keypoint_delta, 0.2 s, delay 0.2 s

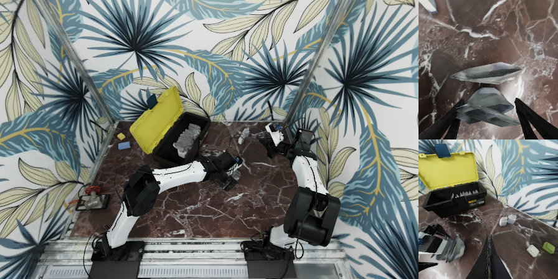R 240 659 520, -62 38 69, 74 0 67, 0. L 91 819 413, 39 88 29, 58 1 -81, 82. Camera 894, 0 78 62, 100 0 0

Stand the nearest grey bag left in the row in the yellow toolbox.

R500500500499499500499500500 L499502502501500493498502501
